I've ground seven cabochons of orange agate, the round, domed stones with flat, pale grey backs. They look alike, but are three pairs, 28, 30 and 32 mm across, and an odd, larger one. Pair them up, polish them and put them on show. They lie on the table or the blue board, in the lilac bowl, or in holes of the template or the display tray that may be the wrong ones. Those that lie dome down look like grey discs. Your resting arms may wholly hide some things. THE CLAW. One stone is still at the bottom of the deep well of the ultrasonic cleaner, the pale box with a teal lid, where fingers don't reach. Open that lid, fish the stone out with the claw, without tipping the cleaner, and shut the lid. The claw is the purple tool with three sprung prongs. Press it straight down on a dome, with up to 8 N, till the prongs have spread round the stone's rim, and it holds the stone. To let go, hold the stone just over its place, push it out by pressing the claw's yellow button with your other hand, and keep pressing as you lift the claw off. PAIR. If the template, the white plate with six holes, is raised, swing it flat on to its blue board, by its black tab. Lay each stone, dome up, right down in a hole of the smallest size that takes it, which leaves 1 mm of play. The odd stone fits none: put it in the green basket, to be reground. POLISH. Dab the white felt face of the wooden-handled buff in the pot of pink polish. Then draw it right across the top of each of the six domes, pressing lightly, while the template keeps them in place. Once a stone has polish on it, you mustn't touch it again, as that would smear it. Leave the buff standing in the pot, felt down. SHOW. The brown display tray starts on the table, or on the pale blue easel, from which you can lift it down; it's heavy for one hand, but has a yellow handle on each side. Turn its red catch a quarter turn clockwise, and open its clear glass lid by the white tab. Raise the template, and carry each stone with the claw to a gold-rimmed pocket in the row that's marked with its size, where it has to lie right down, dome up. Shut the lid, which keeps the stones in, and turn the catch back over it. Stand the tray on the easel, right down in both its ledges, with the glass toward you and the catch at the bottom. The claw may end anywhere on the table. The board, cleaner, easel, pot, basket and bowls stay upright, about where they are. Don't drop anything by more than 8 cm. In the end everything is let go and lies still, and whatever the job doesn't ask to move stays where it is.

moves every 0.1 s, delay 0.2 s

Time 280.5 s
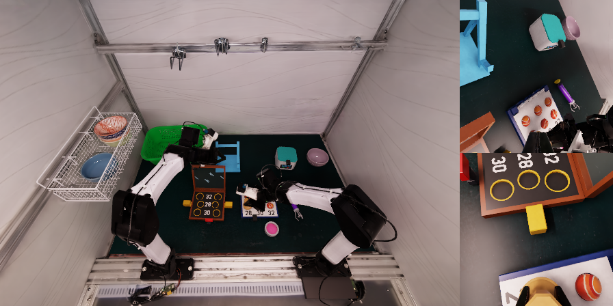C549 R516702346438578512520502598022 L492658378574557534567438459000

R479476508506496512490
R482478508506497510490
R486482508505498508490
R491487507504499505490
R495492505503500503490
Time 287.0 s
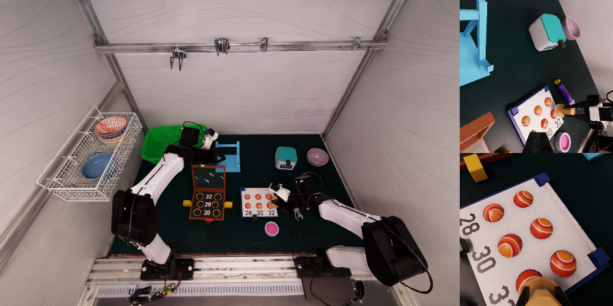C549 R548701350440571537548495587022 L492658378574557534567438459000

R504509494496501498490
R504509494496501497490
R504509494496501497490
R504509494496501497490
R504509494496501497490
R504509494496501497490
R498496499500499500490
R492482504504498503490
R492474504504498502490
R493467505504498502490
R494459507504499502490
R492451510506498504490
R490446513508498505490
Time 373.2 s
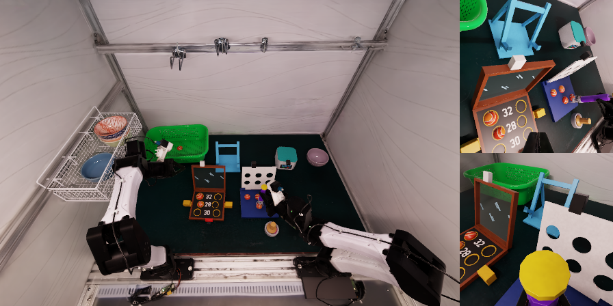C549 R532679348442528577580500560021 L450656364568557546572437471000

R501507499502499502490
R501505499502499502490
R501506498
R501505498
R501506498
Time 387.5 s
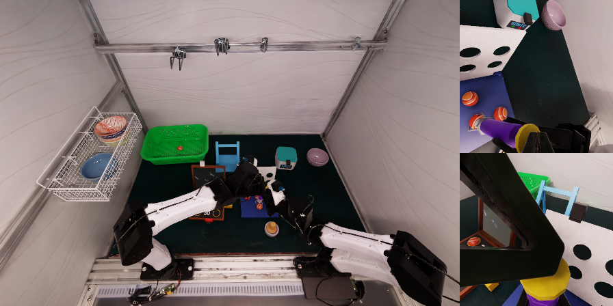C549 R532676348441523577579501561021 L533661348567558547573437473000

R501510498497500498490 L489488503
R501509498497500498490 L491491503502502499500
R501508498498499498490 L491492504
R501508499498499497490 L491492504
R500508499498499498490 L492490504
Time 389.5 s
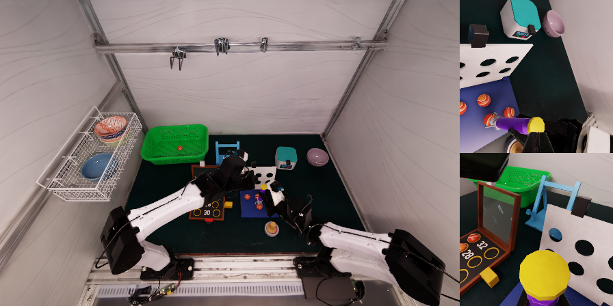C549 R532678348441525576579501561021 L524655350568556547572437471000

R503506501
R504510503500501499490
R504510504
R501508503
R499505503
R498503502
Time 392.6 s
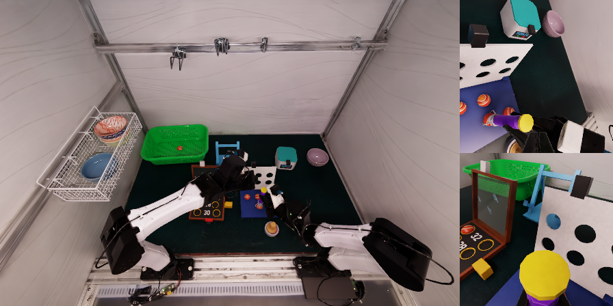C549 R533685348441526576579501561021 L524655350568556547572437471000

R498491502502501502490
R496481504505501505490
R497485502503500503490
R499488502502500502490
R499489501501500501490
R498489501
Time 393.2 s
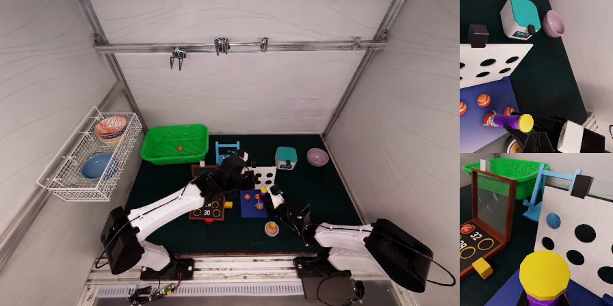C549 R533685348441527576579500561021 L524655350568556547572437471000

R497489502502500503490
R497489502502500503490
R497489503502500504490
R497489503502500504490
R497489502503500504490
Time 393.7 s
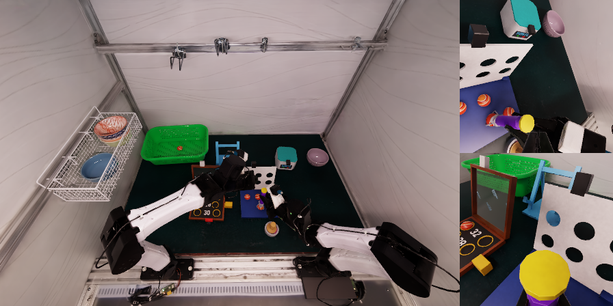C549 R533685348442529576579500561021 L524655350568556547572437471000

R497489502503501504490
R497489503503501504490
R497490503503500504490
R498490503503501504490
R497490502502500503490
R498490502502500503490
R499490503502501503490
R498491502502500503490
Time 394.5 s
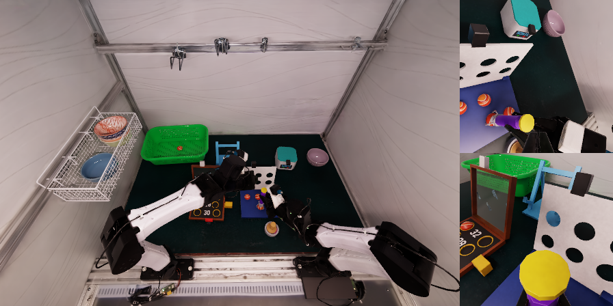C549 R533685348442529576579500561021 L524655350568556547572437471000

R498492501502500502490
R499493501
R500495501
R500497501
R500498500
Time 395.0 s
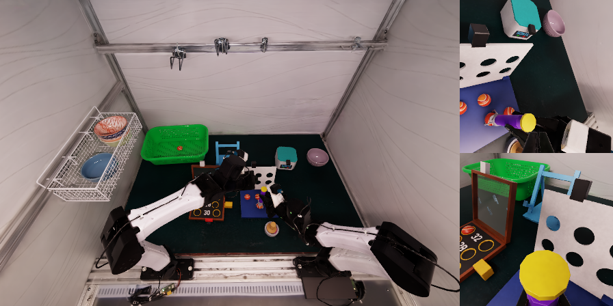C549 R533683348441527576579501561021 L524655350568556547572437471000

R500500500
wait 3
R503495499498499498490
R507489500496499496490
R504483501500499500490
R500487501503500502490
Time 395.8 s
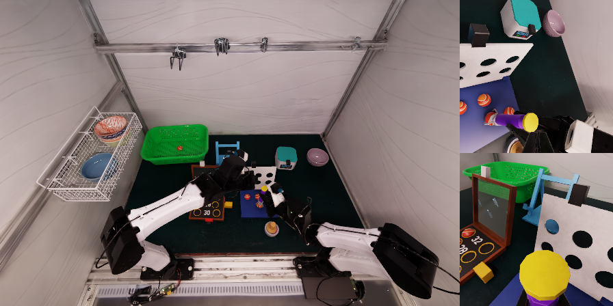C549 R533681349442525577580501560021 L524655350568556547572437471000

R496511496 L505509500
R496520496498498498490 L510516500
R497520494498498498490 L511517500
R499522493497498497490 L515511500
R499521492497498496490 L517501500502500497500
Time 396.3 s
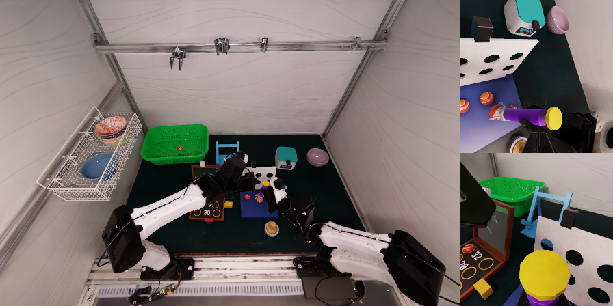C549 R533675351442520579581502559021 L525660350567559546573438473000

R500522492496498496490 L517497501503500497500
R501521493496499496490 L513496502503499497500
R502519494496499496490 L512493502504499497500
R502517495497499496490 L513492501504499496500
R502516495497499497490 L514493501503499496500
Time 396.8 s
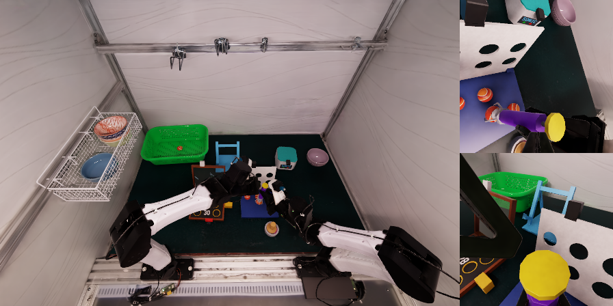C549 R533678350441522578580502560021 L528666349566560544574438473000

R502516495497499497490 L513494501503499497500
R502516495497499497490 L511493502503499497500
R501513495497499497490 L511491501503499497500
R500507497 L510489502503499496500
R499503498 L509488502503499496500
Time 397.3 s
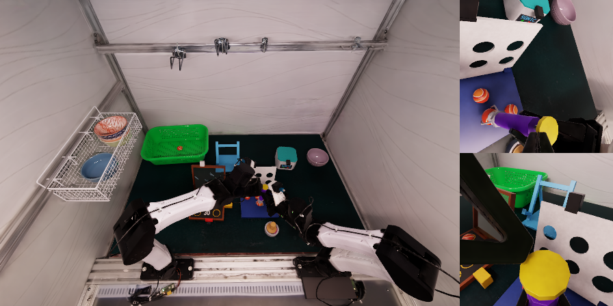C549 R533681349442525577580501560021 L531668349566560544574439473000

R500503498 L507487503504499496500
R500503499 L507487502504499497500
R500503499 L507487502504499497500
R500502499 L506489502503499497500
R500502499 L504490503502499497500
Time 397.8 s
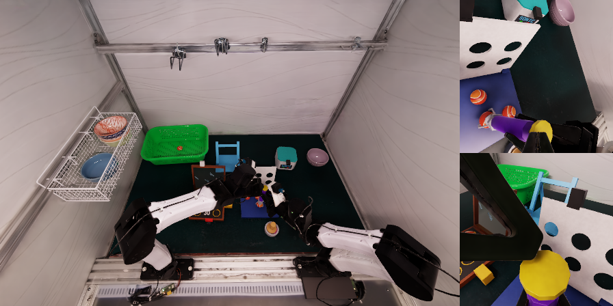C549 R533681349441525577580501560021 L532667349566559545574438473000

L503492503
L501495501
L500498500
hold
hold
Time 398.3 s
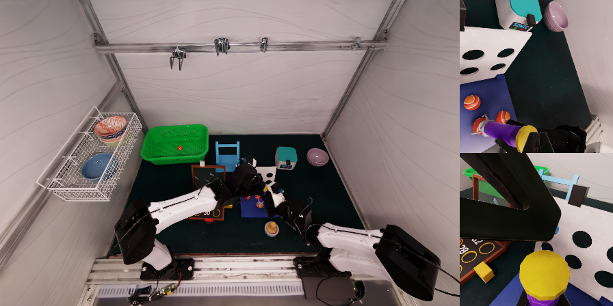C549 R533682348441526577580501561021 L533665350568557547572437472000

R500500499 L503504498
R499501499 L506507497
R499500499502500501490 L507508498500501500500
R499498501503500503490 L506509500501500499500
R500502502502501502490 L502512500500500500500
R500505502501501501490 L499517499
R500501503 L496523497498500503500
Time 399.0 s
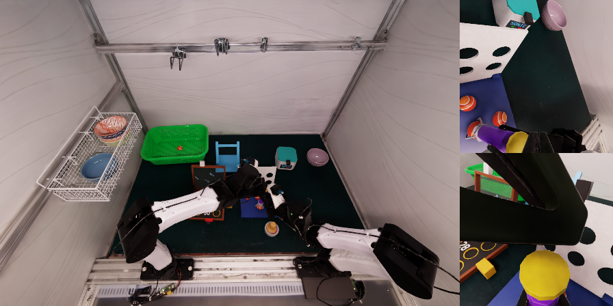C549 R533684347441527576579501561021 L536665350569555548571436471000

R500497503 L495526496497500504500
R501496502 L496521497498500504500
R501495502 L496516497498500503500
R501492502 L496514498
R500490502 L496513497
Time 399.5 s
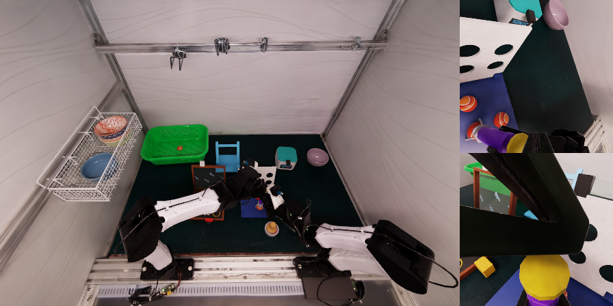C549 R533685347441527576579501561021 L535668349568556547572436472000

R500488503 L496513497
R500488504 L496514497
R499485504 L497508497
R498480505 L498500499
R498477505502501502490 L499492499
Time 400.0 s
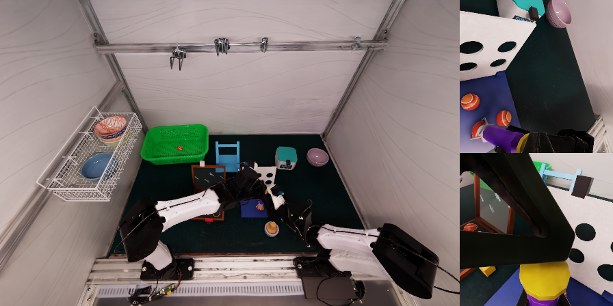C549 R533684347441528576579501561021 L535671349567557547573437472000

R497474506503501503490 L499489499
R497475506504501504490 L499489499
R496477507504501504490 L498492499
R496480506504501504490 L497495498
R496481506504501504490 L498495498
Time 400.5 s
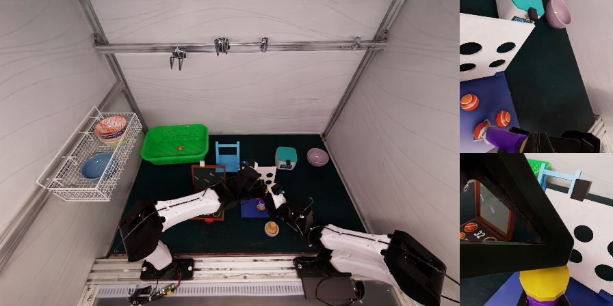C549 R534682346441529575579500561021 L535669349568557547572437472000

R496480506504501504490 L498495498
R497480506504501504490 L498495498
R497481506504501504490 L498496498
R498485505503501503490 L498497498
R500492503 L498497498
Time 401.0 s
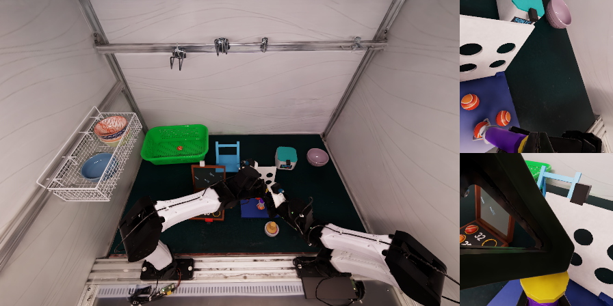C549 R533680347441528576579501561021 L535669349567558547573437473000

R501496502 L499497498
R501498501
hold
hold
hold
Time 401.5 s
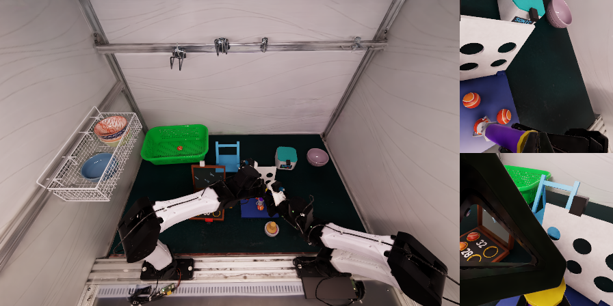C549 R533678348441526576579501561021 L534668349567558547573438473000

R501500501 L498486501501500499500
R501502500 L496475503
R501502500 L496471504502500498500
R500505499 L490473504502500498500
R500508498498499498490 L485482505
R499510498497499497490 L483487507
R499511498497499497490 L485487507
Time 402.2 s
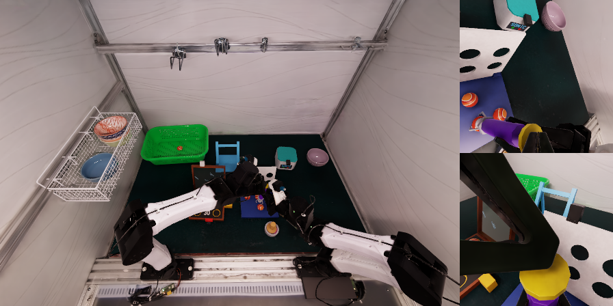C549 R533675348441522577580501561021 L533661348567558547573437473000

R499511498497499497490 L488489506
R500512498496499496490 L490489505503501499500
R500513498496499496490 L491490505503501499500
R500513498496499496490 L492491506
R500514498496499496490 L492491506
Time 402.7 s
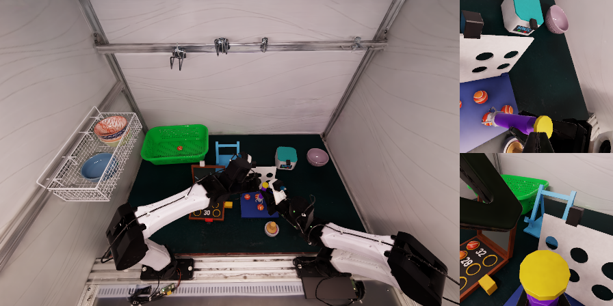C549 R532674349441521578580501560021 L527658349566558547573437474000

R500513498496499496490 L493492506
R500510498497499497490 L495493505
R499506498 L498494505503501499500
R499503499 L499495505503501499500
L499495506
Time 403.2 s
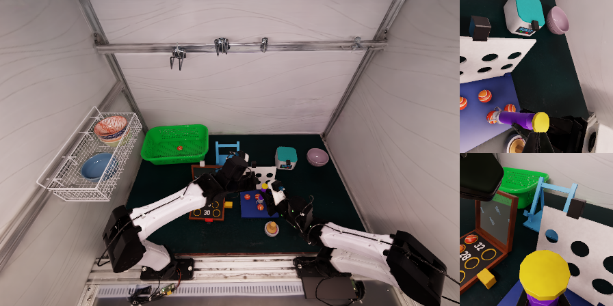C549 R533677348441525577580501560021 L525657349566559546574437474000

L499494506503501499500
L500495505503501499500
L501495503
L502495502
L502495502
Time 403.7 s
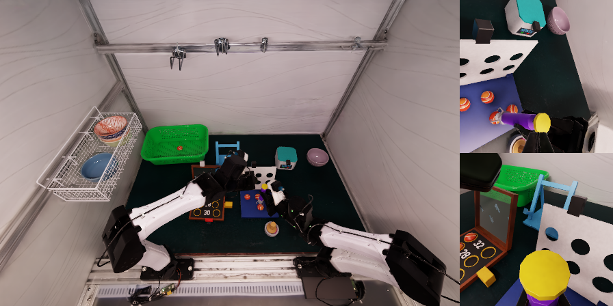C549 R533678348442526577580501560021 L524657350566559546574438473000

L502496502
L501497502
L501497501
hold
hold
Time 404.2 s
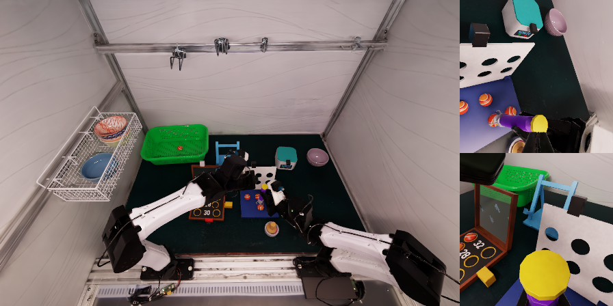C549 R533678348442526577580501560021 L525656350567557547573438472000

hold
hold
hold
hold
hold
hold
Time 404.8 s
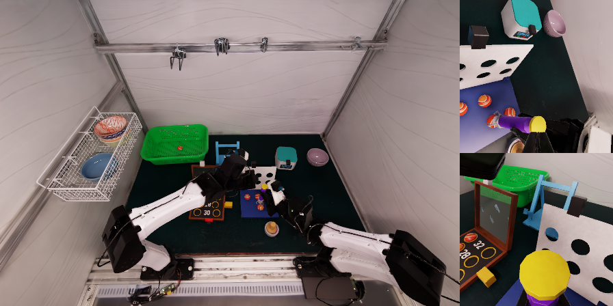C549 R533678349441526577580501560021 L525655351567557547573438471000

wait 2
R503506499
R505511499
R506512499
R504513499
R502508500
R501506500
R502506500
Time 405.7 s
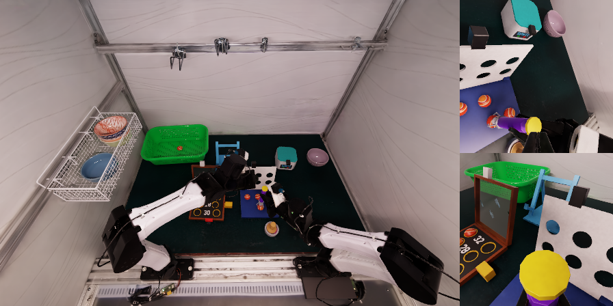C549 R533681348441527576579501561021 L525655351567557547573438471000

R502509499500501499490
R503510499
R504513499498501498490
R505516499497501497490
R505516498497501497490
